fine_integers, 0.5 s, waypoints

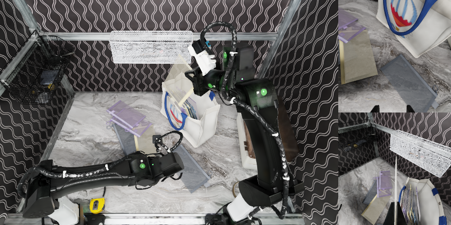R 352 -120 487, 69 62 -37, 68 -73 3, 2. L 198 -41 165, 60 -21 -77, -7 -97 21, 40. Camera -129 -55 885, 63 0 -78, 0 -100 0
35248,-11974,48706,-21584,-8695,-14756,238,19827,-4089,16529,27600,-39,9387,3986

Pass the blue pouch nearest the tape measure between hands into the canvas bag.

44525,-18640,47408,-22527,-8926,-16642,0,20236,-7665,10759,29575,7009,3305,3988
